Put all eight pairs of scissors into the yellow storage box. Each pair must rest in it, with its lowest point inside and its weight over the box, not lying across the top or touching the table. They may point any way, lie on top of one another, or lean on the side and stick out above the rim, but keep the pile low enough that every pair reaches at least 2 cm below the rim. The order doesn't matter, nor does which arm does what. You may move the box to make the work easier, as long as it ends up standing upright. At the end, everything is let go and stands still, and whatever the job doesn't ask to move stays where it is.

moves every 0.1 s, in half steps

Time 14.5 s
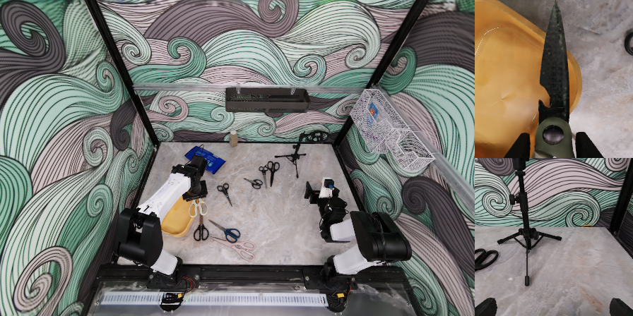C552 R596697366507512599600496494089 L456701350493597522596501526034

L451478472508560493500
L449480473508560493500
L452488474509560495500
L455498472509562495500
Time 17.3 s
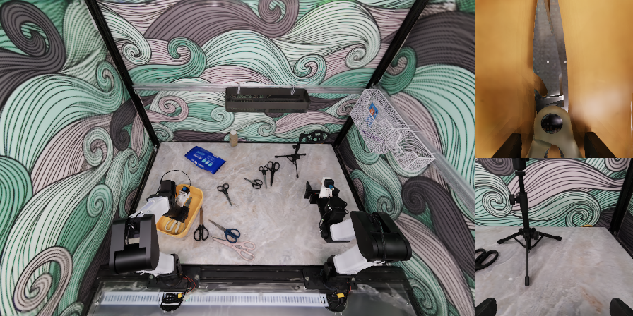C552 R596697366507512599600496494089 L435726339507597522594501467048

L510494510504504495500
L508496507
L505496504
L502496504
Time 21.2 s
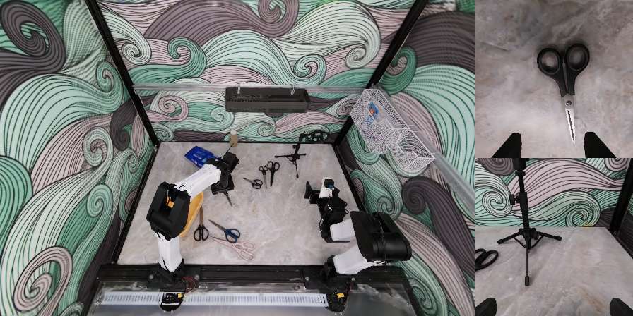C552 R596697366507512599600496494089 L483709363496597524596497528048

L507516512502482508500
L509516513502484508500
L507518510500486509500
L504516507500486509500
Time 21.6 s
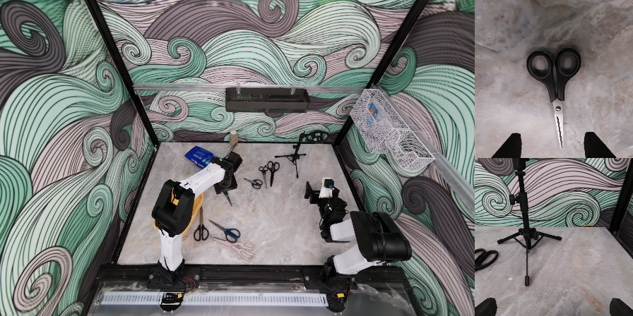C552 R596697366507512599600496494089 L487710365495597524594496533048

L502516508500486509500
L501516506499488507500
L501516506499488507500
L495514503499490510500
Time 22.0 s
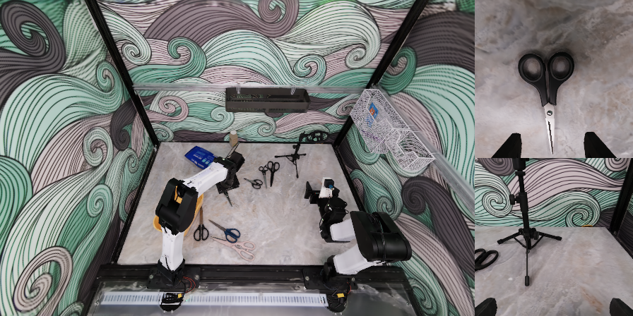C552 R596697366507512599600496494089 L489711367495597525593495536048

L494510501499492510500
L490510499499494510500
L486510496499494510500
L485512494499494510500
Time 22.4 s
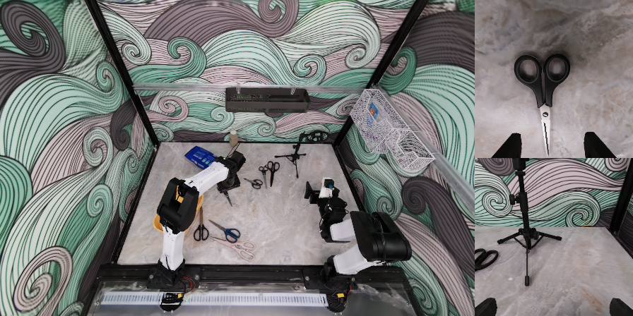C552 R596697366507512599600496494089 L489711367495597525593495537048

L485512494499496510500
L487512493498496508500
L490510494497498506500
L493506495
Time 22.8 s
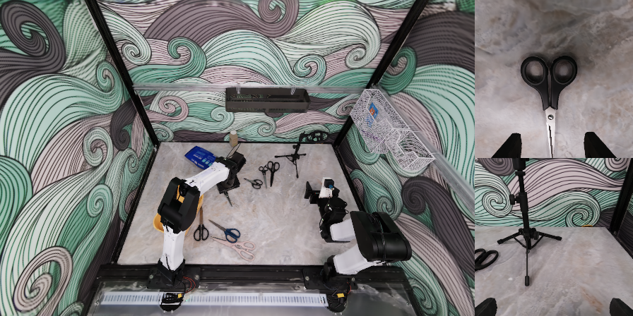C552 R596697366507512599600496494089 L488712367491597525592498539048

L495504496
hold
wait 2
L503524510502500499500
L504548520504498498500
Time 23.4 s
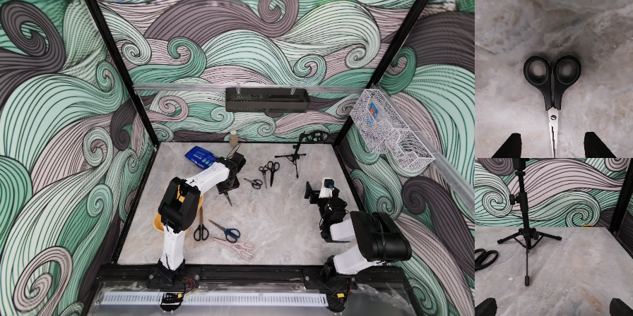C552 R596697366507512599600496494089 L488714367490597524592500539048

L500566521
L497570520
L499552514503498496500
L500536516
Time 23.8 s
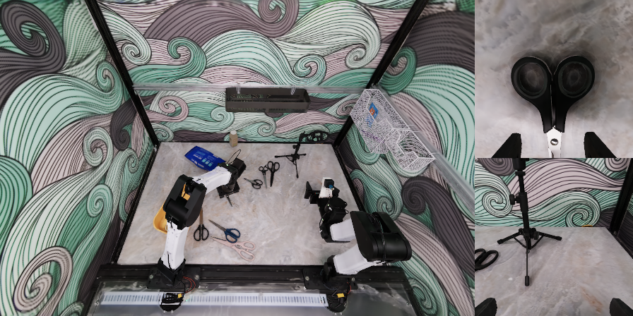C552 R596697366507512599600496494089 L488724367489597522592501539048

L500526516
L498522513
L495520507
L494520506
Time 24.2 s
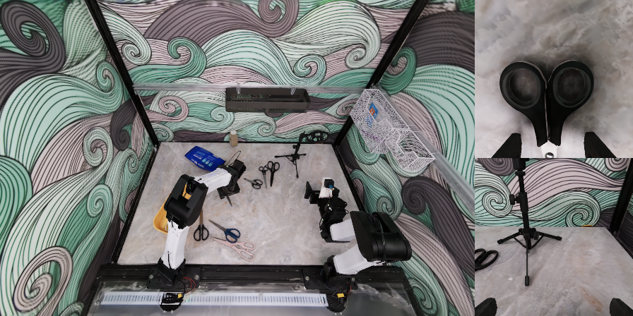C552 R596697366507512599600496494089 L488727368490597524592500539048

L493518504500498500495
L492518502500498500495
L491516500500498500490
L493518499499498498490
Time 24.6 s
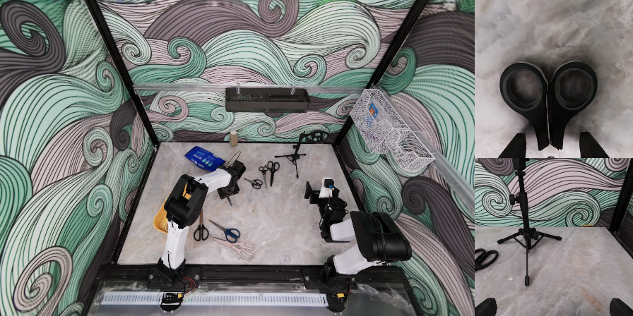C552 R596698366507512599600496494089 L488727368490596524592500539041

L492518498497498499490
L494518497497498499490
L493518495496498497490
L494518494496498497490
